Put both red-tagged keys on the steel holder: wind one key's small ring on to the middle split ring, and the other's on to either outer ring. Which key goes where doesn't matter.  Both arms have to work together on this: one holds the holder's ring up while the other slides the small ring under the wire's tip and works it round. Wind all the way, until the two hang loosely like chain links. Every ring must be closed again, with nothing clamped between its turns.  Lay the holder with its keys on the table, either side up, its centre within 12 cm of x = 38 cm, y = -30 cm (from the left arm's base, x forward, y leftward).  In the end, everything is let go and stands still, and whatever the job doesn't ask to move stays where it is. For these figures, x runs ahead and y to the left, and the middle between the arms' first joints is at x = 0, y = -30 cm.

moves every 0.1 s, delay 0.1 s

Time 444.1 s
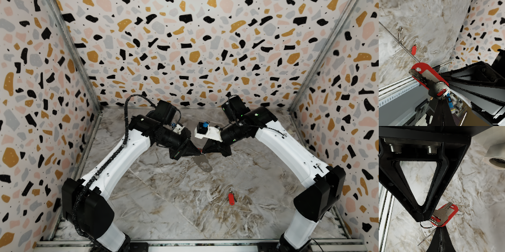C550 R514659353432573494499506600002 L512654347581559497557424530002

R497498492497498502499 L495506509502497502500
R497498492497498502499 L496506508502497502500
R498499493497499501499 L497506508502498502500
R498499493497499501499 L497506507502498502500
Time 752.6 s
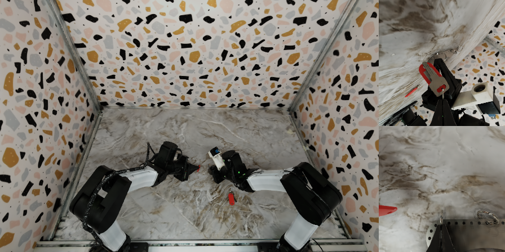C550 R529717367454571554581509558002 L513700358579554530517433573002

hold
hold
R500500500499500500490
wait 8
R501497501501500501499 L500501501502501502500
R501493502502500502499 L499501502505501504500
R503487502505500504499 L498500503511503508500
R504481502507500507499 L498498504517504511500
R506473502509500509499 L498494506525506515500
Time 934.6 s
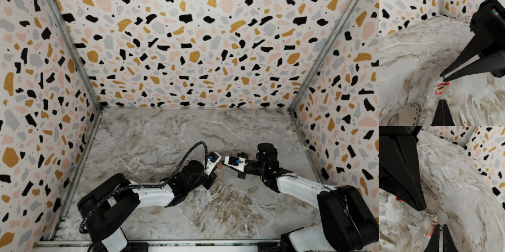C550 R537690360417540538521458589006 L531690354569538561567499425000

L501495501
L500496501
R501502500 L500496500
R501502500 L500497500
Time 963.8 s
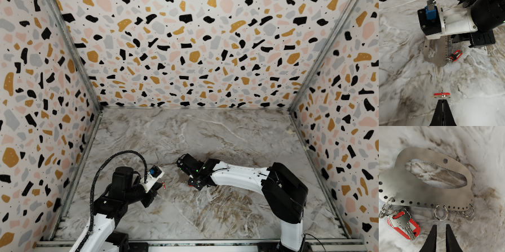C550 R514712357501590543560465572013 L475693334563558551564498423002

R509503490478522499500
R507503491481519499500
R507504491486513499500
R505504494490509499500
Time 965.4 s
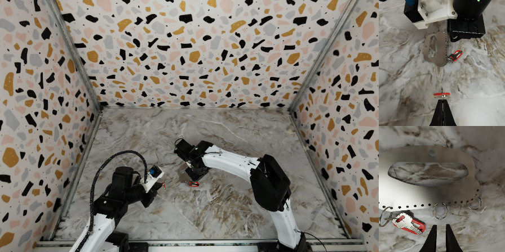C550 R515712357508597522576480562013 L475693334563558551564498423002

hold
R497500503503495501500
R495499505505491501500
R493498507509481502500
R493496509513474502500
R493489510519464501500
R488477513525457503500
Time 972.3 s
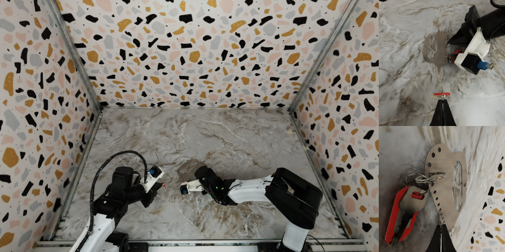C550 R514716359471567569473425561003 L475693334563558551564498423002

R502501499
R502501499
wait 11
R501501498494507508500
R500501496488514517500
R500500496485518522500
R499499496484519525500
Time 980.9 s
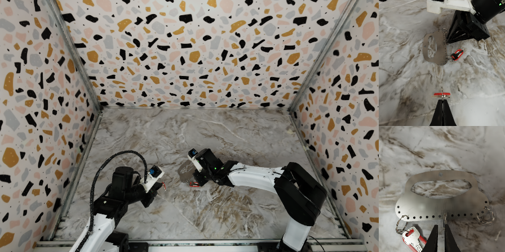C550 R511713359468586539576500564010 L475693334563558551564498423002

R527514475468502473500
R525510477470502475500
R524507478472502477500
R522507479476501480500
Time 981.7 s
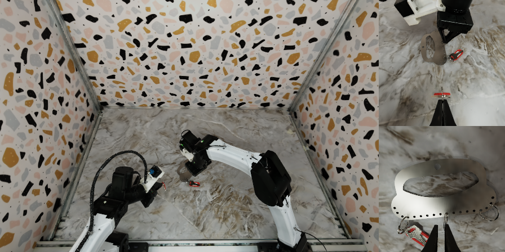C550 R510713361491599510577500564010 L475693334563558551564498423002

R518505484491501491500
R516504484492501492500
R516504485492501493500
R516504485492501493500
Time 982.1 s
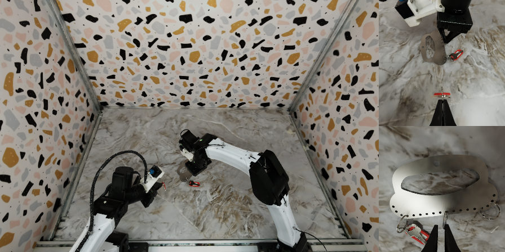C550 R511714361492599509577500563010 L475693334563558551564498423002

R516504486493501493500
R514503487493501494500
R512503489495501495500
R509502492496501496500
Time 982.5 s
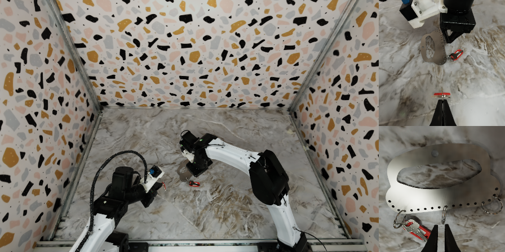C550 R513714358496600505577500563010 L475693334563558551564498423002

R505501495497500497500
R503501497
hold
hold
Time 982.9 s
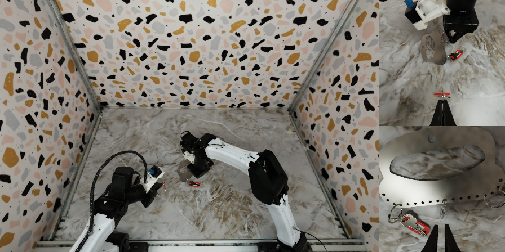C550 R515715357499600502577500563010 L475693334563558551564498423002

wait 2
R500498501
R502497501501501499500
R500497504503500497500
R499497507505500494500
R496499510506499493500
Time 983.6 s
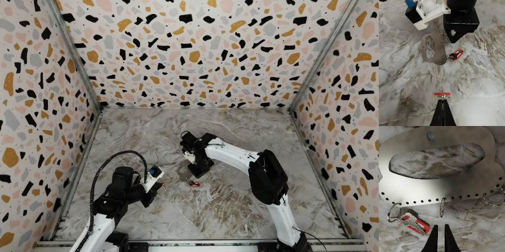C550 R515714358500600503578498563010 L475693334563558551564498423002

R497502510507499492500
R498503504505499493500
R498502503505499493500
R497501505505499494500
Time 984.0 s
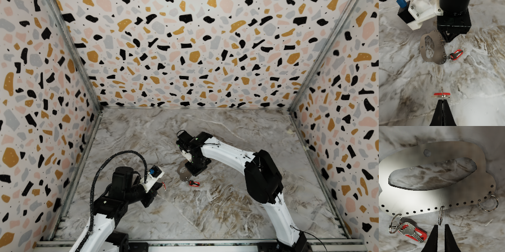C550 R513714360504600507577492563010 L475693334563558551564498423002

R497500505504499495500
R497501504504499495500
R498501503503499496500
R498501502503499496500
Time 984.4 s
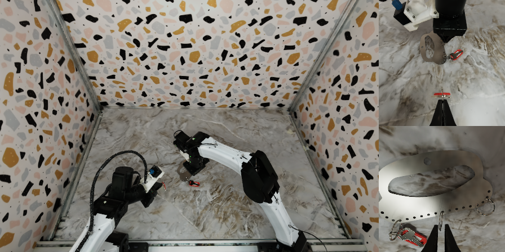C550 R511714362507599510577488563010 L475693334563558551564498423002

R498501501503499497500
R498500501502499498500
R499500500502499498500
hold
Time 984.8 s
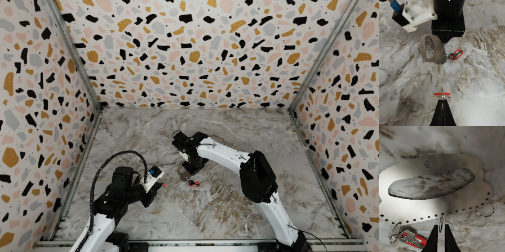C550 R511715363508599511576487563010 L475693334563558551564498423002

hold
hold
hold
hold
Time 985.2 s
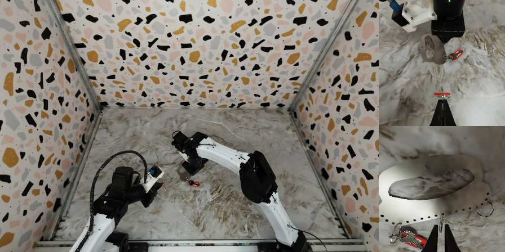C550 R511715362509599512576486564010 L475693334563558551564498423002

hold
hold
hold
hold
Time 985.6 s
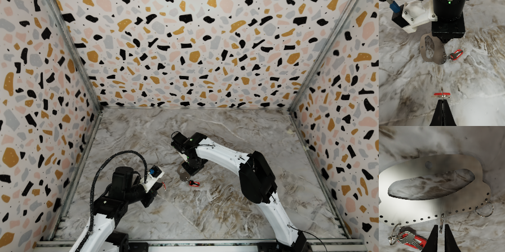C550 R511715363509599513576485564010 L475693334563558551564498423002

R500501501
R500501501500500500495
R500501501500500500495
R500500501500500500495
hold
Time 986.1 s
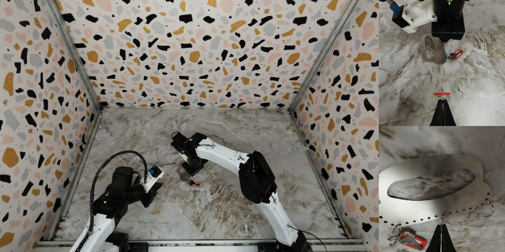C550 R511715363510599513576485564003 L475693334563558551564498423002

hold
hold
R500500500500500500505
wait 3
R497499503502500503500
R494498506505500505500
R492496507508499509500
R491494508511499513500
R490490507514498517500
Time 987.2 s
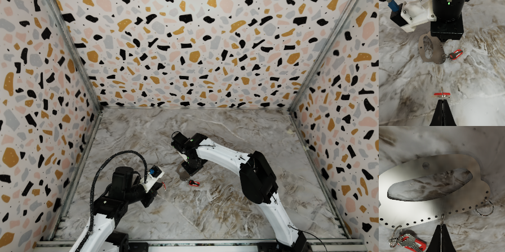C550 R510715364506598517576485563003 L475693334563558551564498423002

R488486509518497520500
R487481509521496523500
R486477510523495525500
R486472510524495527500
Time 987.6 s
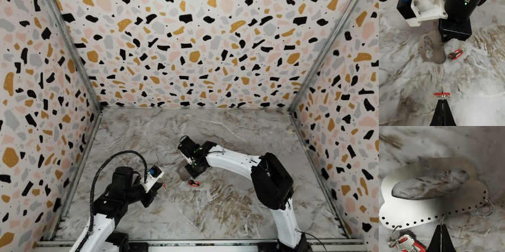C550 R512715363491595530578488562003 L475693334563558551564498423002

R484468512526494528500
R483464513527494529500
R481459514528494531500
R481455514529494532500
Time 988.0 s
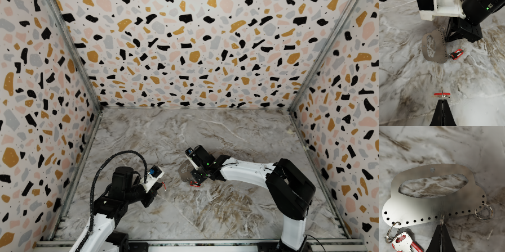C550 R513715361474585545577491563003 L475693334563558551564498423002

R480451514530494533500
R480448514531494533500
R481446514531494534500
R483444513531494534500
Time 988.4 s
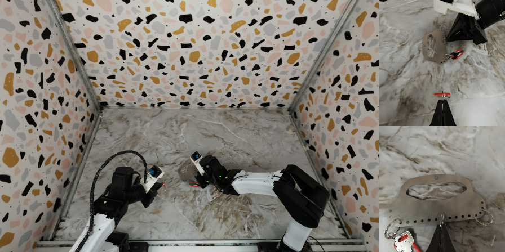C550 R513714361456569558576495564003 L475693334563558551564498423002

R485442511532494534500
R486443510530495532500
R489449507529495530500
R492461505524495524500
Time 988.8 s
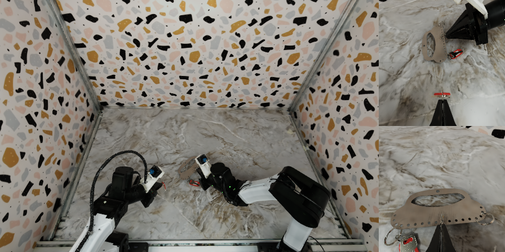C550 R512709362442546568576499566003 L475693334563558551564498423002

R495469503520496520500
R495471502515497515500
R496474502513497512500
R497474501511497510500
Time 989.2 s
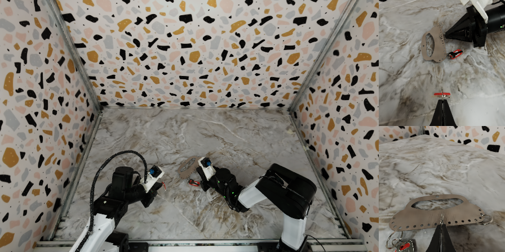C550 R512709363438534570575500566003 L475693334563558551564498423002

R498477500509497508500
R498477500508498507500
R497477500508498507500
R497477500508498507500
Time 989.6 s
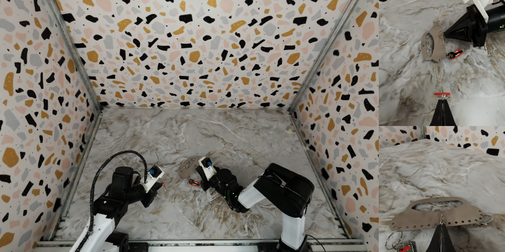C550 R512709363437533570575500566003 L475693334563558551564498423002

R497478499508498507500
R498479500507498506500
R498481501506499506500
R497483502505499505500
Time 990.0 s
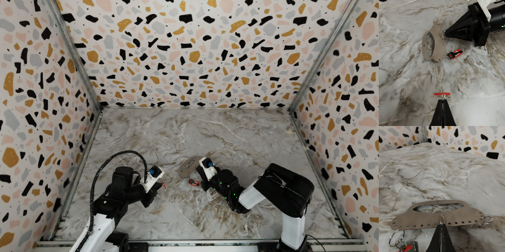C550 R512707362436530571574500567003 L475693334563558551564498423002

R498486502504500504500
R499490501503500502500
R500494501
R500496500
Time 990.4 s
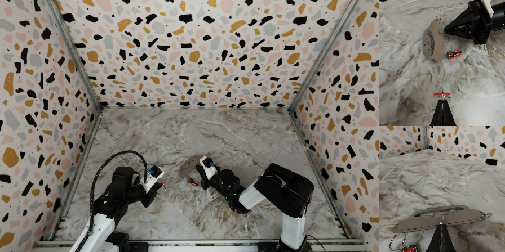C550 R511705363434525571573500568003 L475693334563558551564498423002

R500497500
R500497500
hold
hold
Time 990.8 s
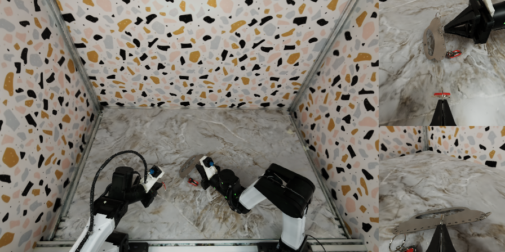C550 R511703363434524571573500568003 L475693334563558551564498423002

R500502500
R500503500
R500503500
R500503499
R500503500
R500503500
R501502500
R500502500
R500504499
R501505499498500499500
R502508499
R503511498497500498500
R503516496496500497500
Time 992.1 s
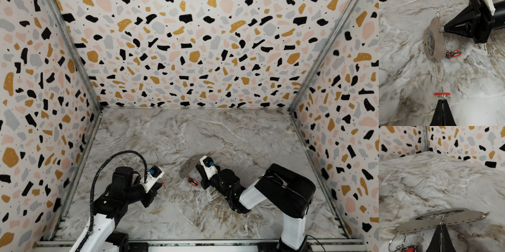C550 R511703363434524571573500568003 L475693334563558551564498423002

R504521495494500496500
R505525494493500495500
R506528494493500494500
R506527495493500494500
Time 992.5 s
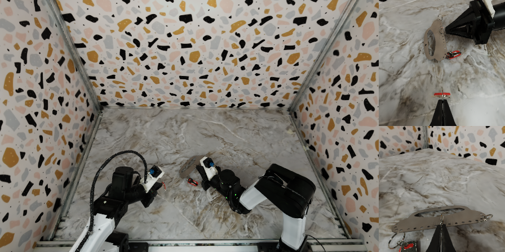C550 R512706362435527571573500568003 L475693334563558551564498423002

R505527495493500495500
R505525495494500495500
R505525495494500495500
R504523495494500496500
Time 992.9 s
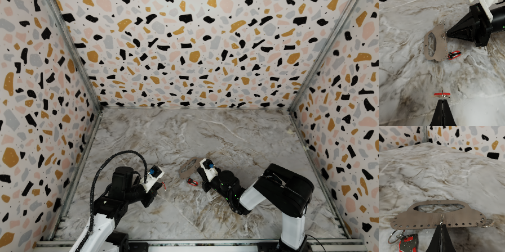C550 R513709361436531570573499568003 L475693334563558551564498423002

R504522496494500496500
R504523495494500496500
R504522495494500496500
R504522495495500496500
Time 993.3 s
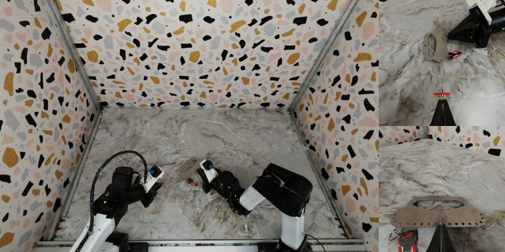C550 R513711361436533569573499568003 L475693334563558551564498423002

R504519496495501497514
R504518496495501497509
R504516497496501497505
R504516497496501497500
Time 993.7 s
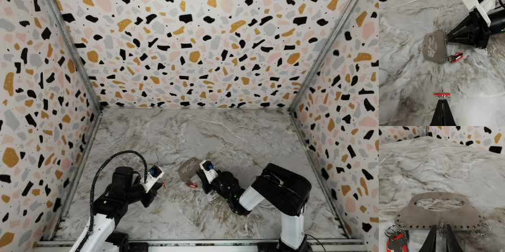C550 R513712360436534569573499568012 L475693334563558551564498423002

R503514497496500498500
R503510498497500499500
R501505499
hold
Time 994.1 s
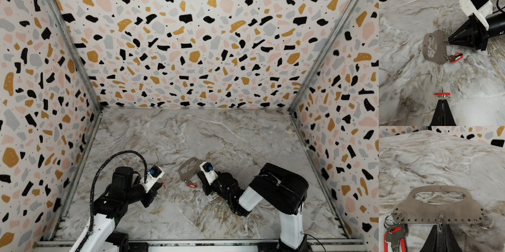C550 R514716360437538568573500568012 L475693334563558551564498423002

hold
hold
hold
R502504499497500497500
R503509498495501495500
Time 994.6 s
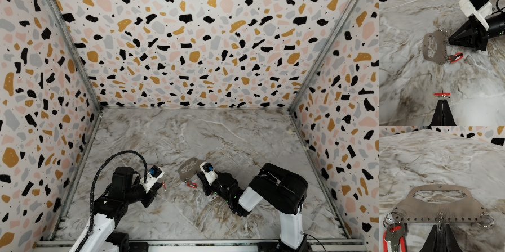C550 R514716359437538568574500568012 L475693334563558551564498423002

R504512496491501492500
R505509496489502490500
R507511495484502485500
R509513493481503482500
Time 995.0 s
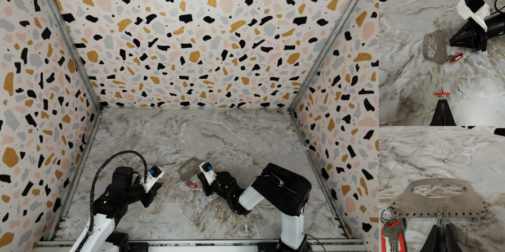C550 R515718359441547565574501567012 L475693334563558551564498423002

R510512492479503480500
R512511490478504479500
R512508490478504479500
R512505490478504479500
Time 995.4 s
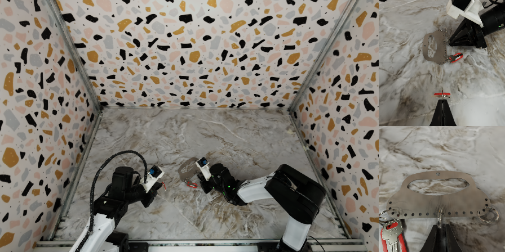C550 R515718359450566556576502565012 L475693334563558551564498423002

R510502491480504481500
R509499492482503483500
R506496494486503486500
R503495497490502489500
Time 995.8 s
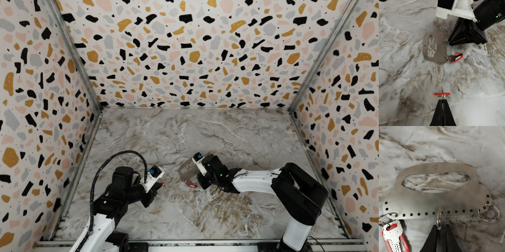C550 R515717359462580546578502562012 L475693334563558551564498423002

R502497498493502492500
R502500498495501493500
R501500499497500495500
R499498501
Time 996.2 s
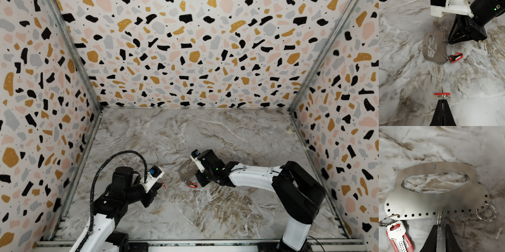C550 R515717359466585541579501561012 L475693334563558551564498423002

R499497501
R499497501
R498496501
R498496501
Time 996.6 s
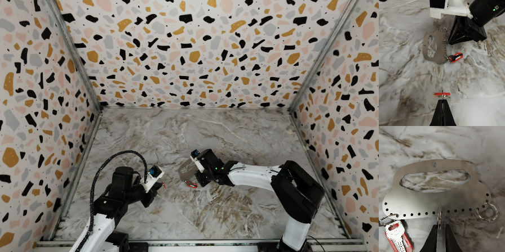C550 R515717359467585541579501561012 L475693334563558551564498423002

R498496501
R498496501
R499498501
hold
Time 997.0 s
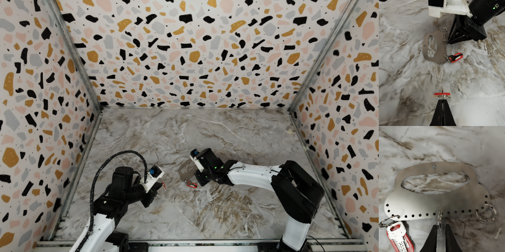C550 R514716360468585541579501561012 L475693334563558551564498423002

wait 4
R499499500
R499500499
hold
R499500498
hold
hold
hold
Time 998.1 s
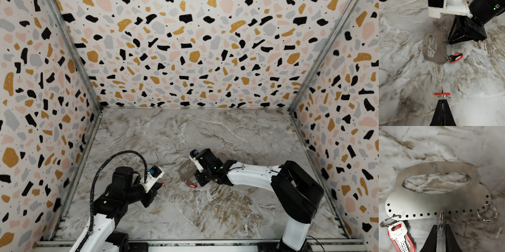C550 R514716359468585541579500561010 L475693334563558551564498423002

hold
hold
R500500500501501501495
R500500500501501501495
R500501500500501501495
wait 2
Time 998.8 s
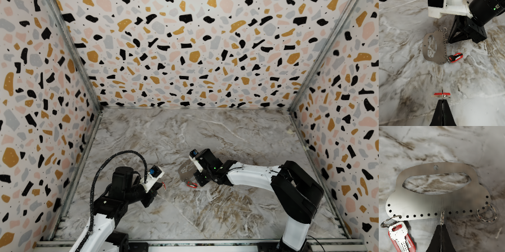C550 R514716359468585541579500562002 L475693335563558551564498423002

hold
hold
hold
hold
